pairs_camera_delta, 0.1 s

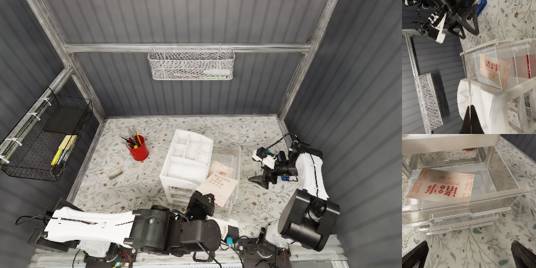R 218 146 776, -77 15 63, 35 -72 60, 96. L 31 193 570, 47 -27 84, -27 86 43, 0. Camera 886, -1 -63 -77

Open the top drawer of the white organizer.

R: position x=+0 y=+0 z=+0 rotation rx=-0.1 ry=+0.0 rz=+0.0 grip=+1 | L: position x=+1 y=-2 z=+2 rotation rx=-0.3 ry=-0.4 rz=-0.2 grip=-1
